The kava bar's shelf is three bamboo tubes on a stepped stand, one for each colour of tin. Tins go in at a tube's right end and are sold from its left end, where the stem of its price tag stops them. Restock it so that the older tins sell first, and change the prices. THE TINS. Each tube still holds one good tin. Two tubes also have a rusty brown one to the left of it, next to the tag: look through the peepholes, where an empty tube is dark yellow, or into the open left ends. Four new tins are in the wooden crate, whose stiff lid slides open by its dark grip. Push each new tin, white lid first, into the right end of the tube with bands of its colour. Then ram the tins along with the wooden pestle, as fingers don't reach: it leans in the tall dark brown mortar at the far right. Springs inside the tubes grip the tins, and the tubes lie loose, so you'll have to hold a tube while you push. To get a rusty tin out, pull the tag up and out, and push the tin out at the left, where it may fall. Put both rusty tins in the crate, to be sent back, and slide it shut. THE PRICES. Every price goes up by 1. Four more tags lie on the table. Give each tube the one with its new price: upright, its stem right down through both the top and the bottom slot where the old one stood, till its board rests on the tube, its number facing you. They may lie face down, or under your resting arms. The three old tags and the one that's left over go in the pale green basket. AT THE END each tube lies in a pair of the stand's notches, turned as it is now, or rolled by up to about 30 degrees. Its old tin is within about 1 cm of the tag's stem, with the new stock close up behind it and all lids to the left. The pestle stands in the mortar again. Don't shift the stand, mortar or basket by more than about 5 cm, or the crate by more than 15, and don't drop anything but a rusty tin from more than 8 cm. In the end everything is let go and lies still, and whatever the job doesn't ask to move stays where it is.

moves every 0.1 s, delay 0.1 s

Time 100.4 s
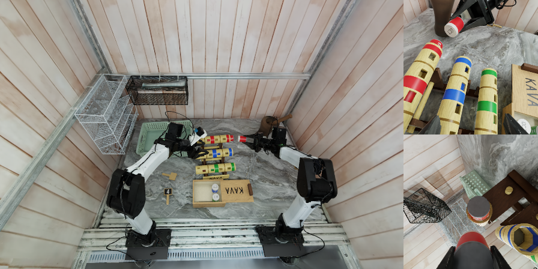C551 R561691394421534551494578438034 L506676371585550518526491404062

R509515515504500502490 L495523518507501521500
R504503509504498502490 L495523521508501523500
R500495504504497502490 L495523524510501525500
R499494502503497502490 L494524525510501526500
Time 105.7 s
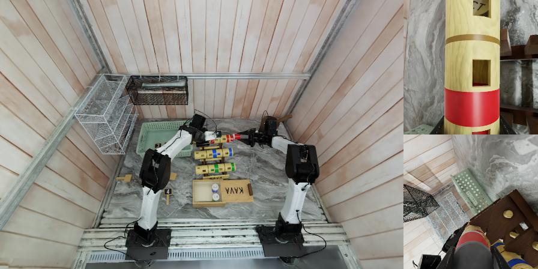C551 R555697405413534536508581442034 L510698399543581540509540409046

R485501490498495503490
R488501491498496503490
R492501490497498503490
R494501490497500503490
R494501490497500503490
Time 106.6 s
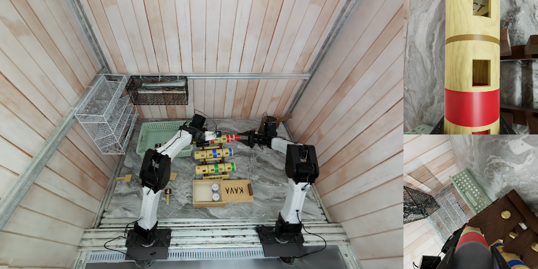C551 R555699405413533537506580441034 L510698399543581540509540409046

R494495492
R494494492
R495492495
R495492496
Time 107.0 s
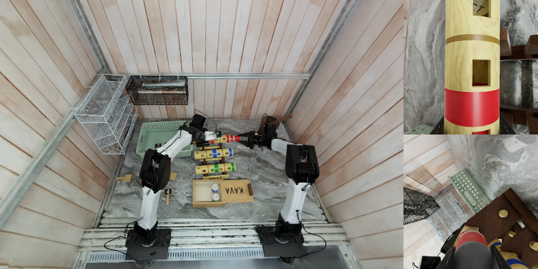C551 R555699403413533537505579440034 L510698399543581540509540409046

R496493498
R497496498
R498498499
hold
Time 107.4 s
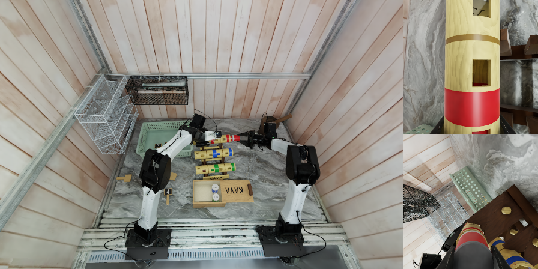C551 R554698403413533537505580440034 L510698399543581540509540409046

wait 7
R497498497
R496496496500498500490
R495496495
R496496495
R496498497500499499490
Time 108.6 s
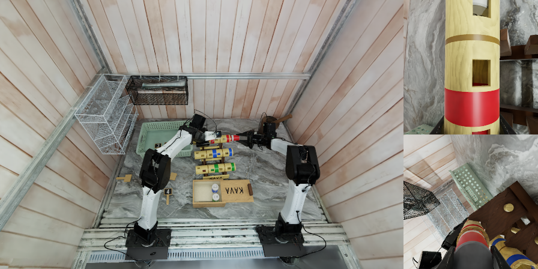C551 R553696402412532535505581441034 L510698399543581540509540409046

R495501497
R495503498499499499490
R494503499
R491504499499498499490
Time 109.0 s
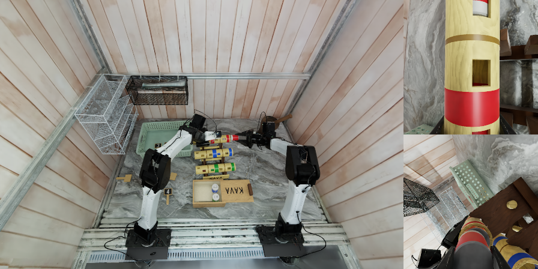C551 R551695402411531534506581442034 L510698399543581540509540409046

R490504499
R492504500499498499490
R489504500
R486504500499497499490
R484504500500496499490
R481504500500496499490
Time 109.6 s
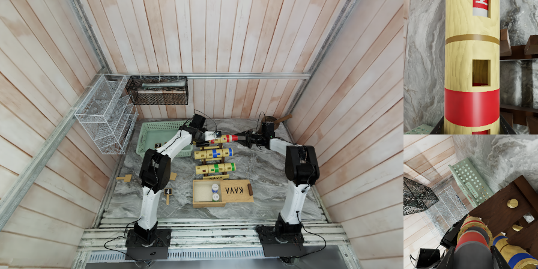C551 R550695401411531533507581442034 L510698399543581540509540409046

R480505500500495499490
R481505500500496499490
R481505500500496499490
R482506499500495499490
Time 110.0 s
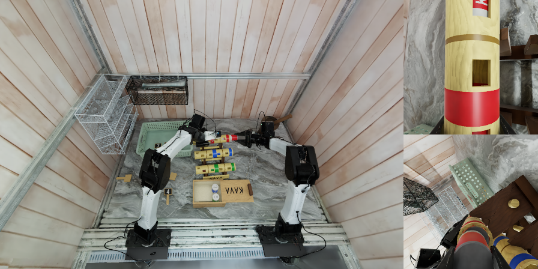C551 R550695402411531533507581442034 L509698399543581540510540409046

R482506499500495499490
R482506499500495499490
R482506499500495500490
R482506499500495500490
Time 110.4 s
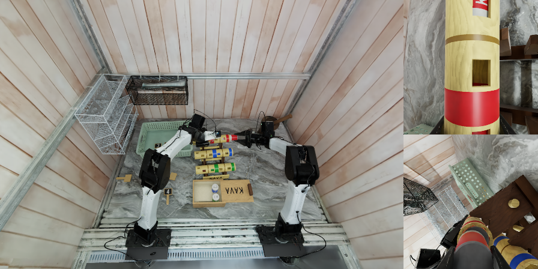C551 R549695402411532533507581442034 L509698399543581540510539409046

R482506499500496500490
R482506499500495500490
R482506499500495500490
R482506499500496500490
R482506499500496500490
R482506499500495500490
R489506500500497500490 L499500500500500501518
R495506500500499500490 L500500500499500500518
R502506501499500500490 L500499500500500500512
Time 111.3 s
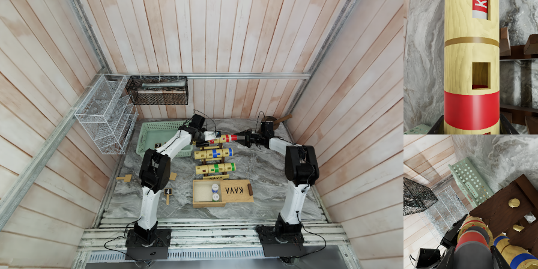C551 R548695401411531532508581442034 L509698399543581539510539409056

R516508505499504499490 L499498500
R525509507498507499490
R528509507497508498490
R531508505498511498490
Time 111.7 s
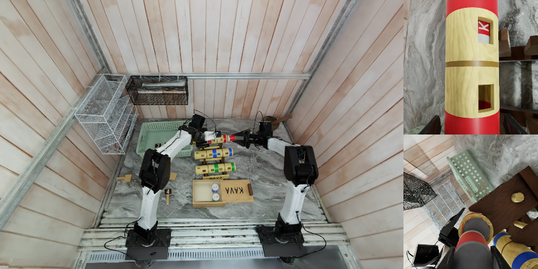C551 R547695400410530530508581442034 L510698399544581540510540409062

R529505504498512498490
R526504502498512498490
R521502507500511497490
R521502509500512497490
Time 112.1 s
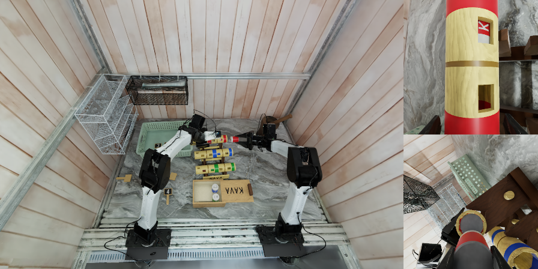C551 R551694398410529533504580441034 L510698399544581540510540409062

R523504509500513496490
R525505508499515496490
R526504509500516496490
R524504510500515496490
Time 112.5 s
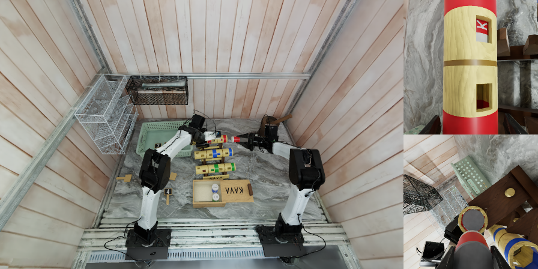C551 R552693397412529537501580440034 L509699399544581539509539408062

R522504512500513496490 L500498501
R520506513500511496490 L500497501
R519507513500510496490 L500497502
R519508512499510496490 L500497502
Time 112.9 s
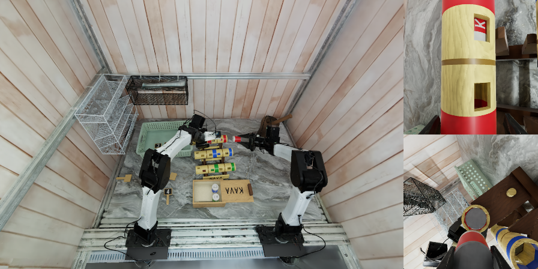C551 R554692396413529541499581441034 L509699399543581539509539408062

R519509511499509496490 L500497502
R516508510499508496490 L501497502
R510506507499506497490 L500498501
R504505503499503498490
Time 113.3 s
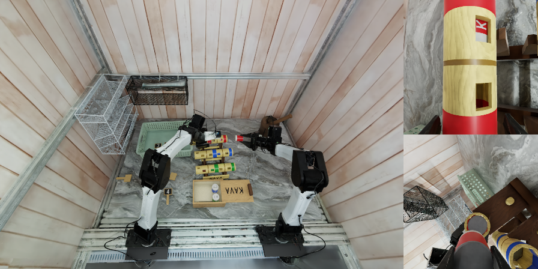C551 R558693399417531546497581441034 L509698399544581539509539408062

R501503501
hold
hold
hold
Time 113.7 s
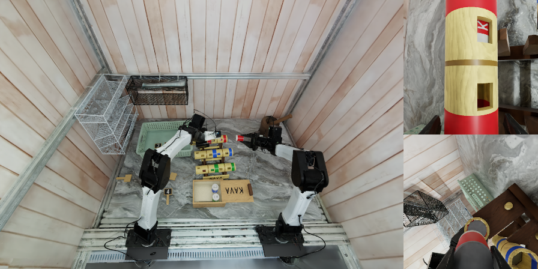C551 R559694399419533548497580441034 L509698399543581539509539408062

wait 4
R490503501500497500490 L501500500500500500472
R483505502500496500490 L502501500501501501472
R481506504500495501490 L502501500501501501486
R478507506500494501490 L502501500501501501490
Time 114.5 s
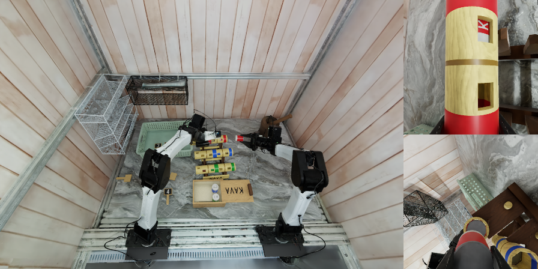C551 R557694399418533547498580440034 L509698399543581539509539409046

R481508508500494501490 L502501500501500501490
R484506507500494501490 L502501500501500501490
R486505506500494501490 L502501500
R487504504500494501490
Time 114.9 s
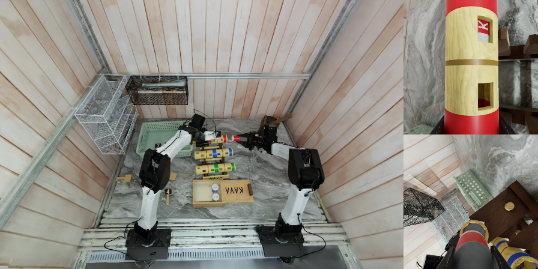C551 R553696401416533544500580440034 L509698399543581539509539409046

R486505503500493501490 L502501500
R486506502500491500490
R485506502500491500490
R488506500500492501490 L502501500
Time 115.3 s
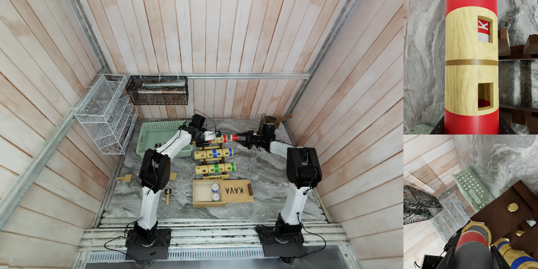C551 R551696402415533541502580441034 L509698399543581539509539409046

R490507498499494501490
R492507498499495501490
R493506499499496501490
R493505500500496501490 L499502499
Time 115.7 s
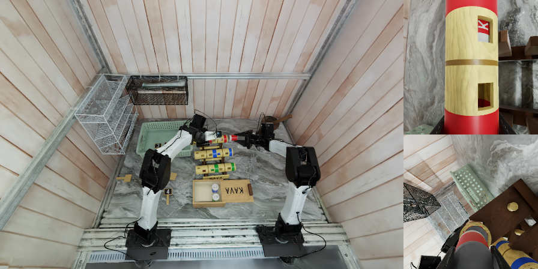C551 R550696402414533538504580441034 L510698399542581541509541409046

R493505501500496501490
R494504500500497501490
R496503499
hold
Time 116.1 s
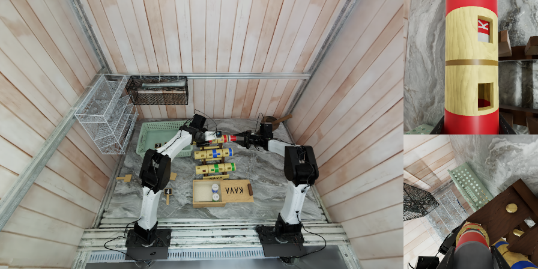C551 R548697402412533536505580441034 L510698399542581541509541409046

hold
hold
hold
hold
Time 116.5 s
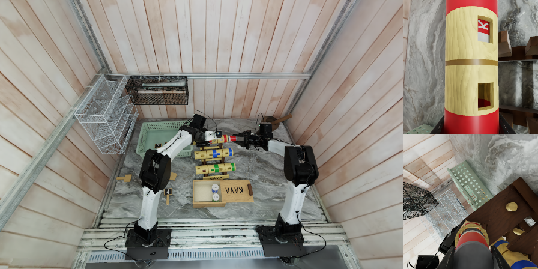C551 R548697402412532535506580441034 L510698399543581541509541409046

R499499501
R497499502
R495499502501499500490
R494499502
R493498502501499500490
R494498502
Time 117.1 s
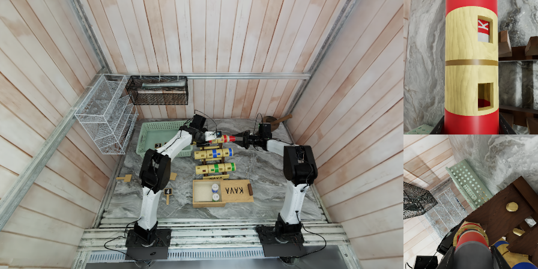C551 R546698402412532534506580440034 L510698399543581541509541409046

R493498502501499500490
R491498502501498500490
R488499501
R490499500
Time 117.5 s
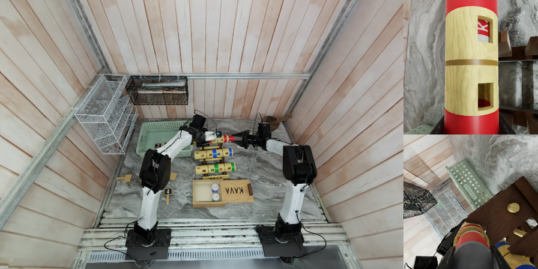C551 R546698402411532534507580441034 L510698399543581541509541409046

R491499500
R491499500
R491499500
R491499500
R491499500
R491499500
R492499499
R492499499
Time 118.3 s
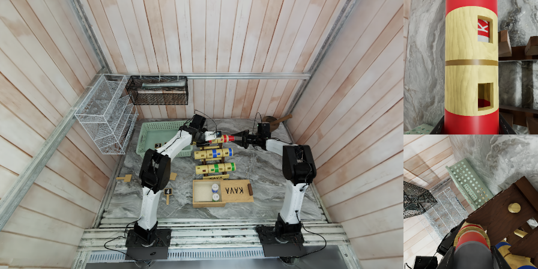C551 R545697402411532533507580441034 L510698400543581541509541409046

R492499499
R493499499
R493499499
R494500499
R494499499
R494499499
R494500499
R494500499
R494499499
R494499499
R494499499
R494500499
R500500500 L501500500500500500518
R506500500500501500490 L500500500500500500518
R512500500499503500490 L501500501500500499513
R522501501499505500490 L501495504
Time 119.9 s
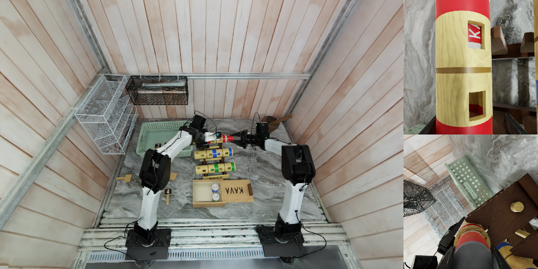C551 R543697402411532532508581442034 L509699398542582539508539408062

R528499498499508500490 L502494506502499498500
R531497496499511500490 L502494506
R532495494499512500490 L502494506
R532494494498513500490 L502494505
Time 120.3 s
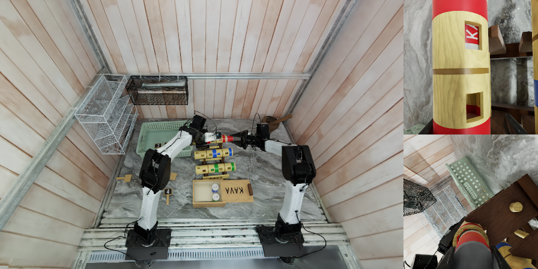C551 R544698401411531534506581441034 L509700398542582539508539408062

R529488498500512500490 L502494505
R528483499502512499490 L502494505
R528482500503513499490 L501495505
R529484499502513499490 L501496504
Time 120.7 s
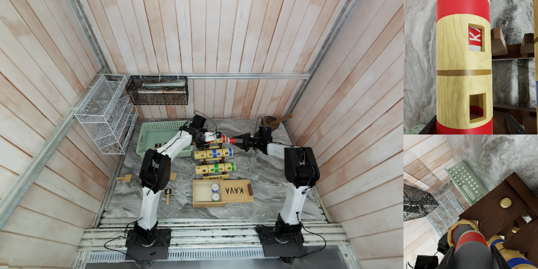C551 R547698399413532538503579439034 L510699399542582539508540409062

R527487500502511499490
R525489502502510499490
R523491502502508499490
R522491502501508499490
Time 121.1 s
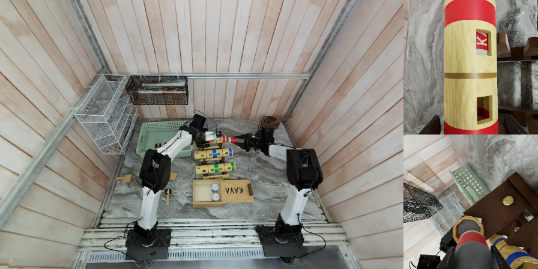C551 R548697398415532542500580440034 L510698399543581540509541409062

R522491501501507499490
R522491501501507499490
R518492501501506499490
R510495501501504500490
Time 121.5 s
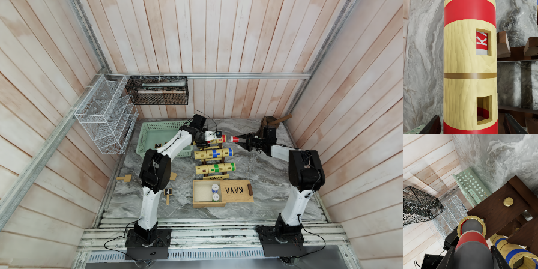C551 R553694399417532547498581441034 L510698399543581540509540409062

R503501500
R500503499
R499502500
hold
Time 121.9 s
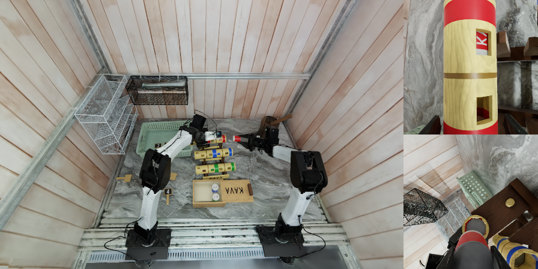C551 R554694398418532548497580441034 L510698399543581540509540409062

hold
R493504503500497500490 L499500500500500500472
R488506505499495500490 L499500501500500501472
R485508508499494500490 L500501501500500501485
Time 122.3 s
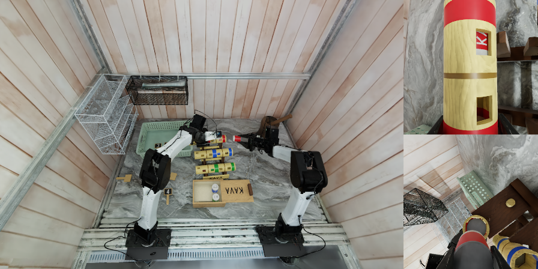C551 R554694399418532548497581441034 L510698400543581541509541409046

R485508507499494500490 L500501500500500501490
R485510504498492500490 L499501500500500501490
R486510502498492500490 L499501501500499501490
R486509503498491500490 L498501501
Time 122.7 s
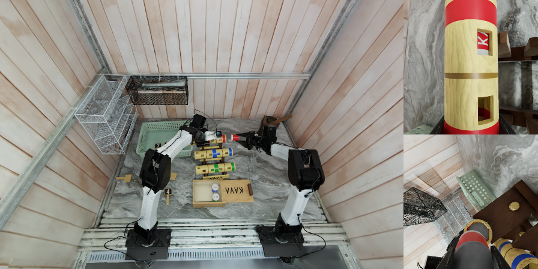C551 R552695401417532546498581441034 L510698400543581540509540409046

R485509501498491500490
R484509500498490500490
R484509499498489500490
R485509498498490500490
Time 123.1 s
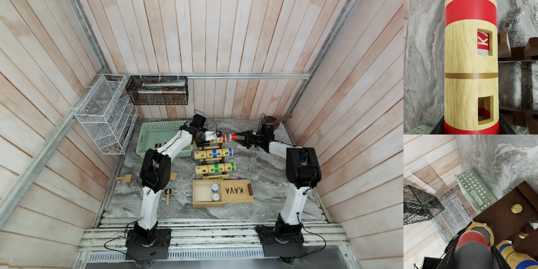C551 R549695403415532542502581442034 L510698400543581540509540409046

R488508497498491501490
R491508495497493501490
R492508496497494501490
R493507497498495501490
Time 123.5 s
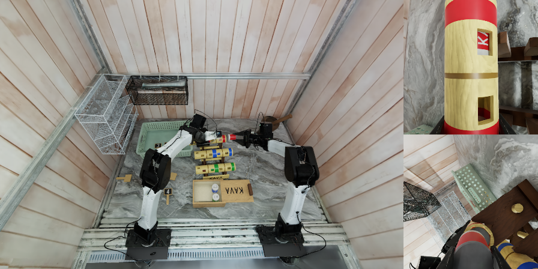C551 R548695403414532539505581442034 L510698400543581540509540409046

R493507498498495501490
R494506498498496501490
R496504498498497501490
R498501498
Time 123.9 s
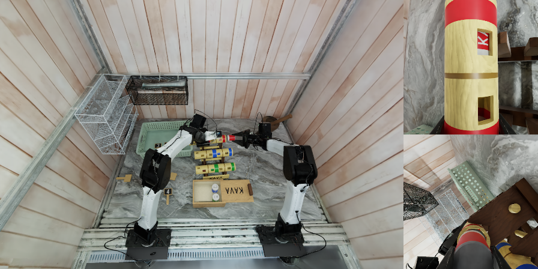C551 R546697403412532535506580441034 L510698400543581540509540409046

hold
hold
hold
hold
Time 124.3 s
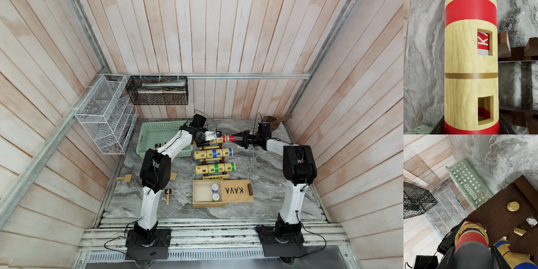C551 R546697402411532534506580440034 L510698400543581540509540409046

R499498500
R498497500501500500490
R496497500
R494497500
R493497500501499500490
R493497501
R493498502502499500490
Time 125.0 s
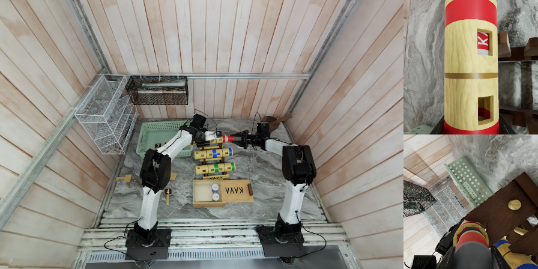C551 R544697401411532532507580441034 L510698399542581540509540409046

R491499501
R489500501501498500490
R490499500
R491499500
